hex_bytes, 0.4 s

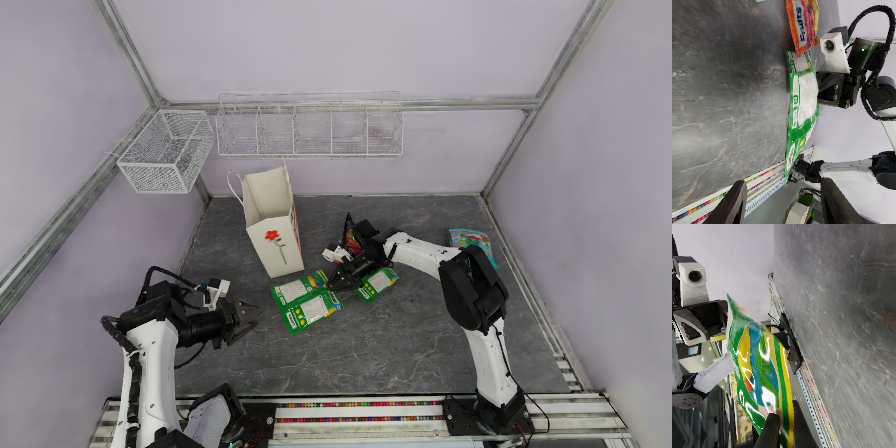R -21 677 327, -82 27 -50, 27 96 8, 9. L -189 618 231, 74 54 40, 46 -84 28, 52. Camera 792, 0 77 64, 100 0 0

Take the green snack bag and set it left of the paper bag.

80080080080080081BFFD806826927812806805739
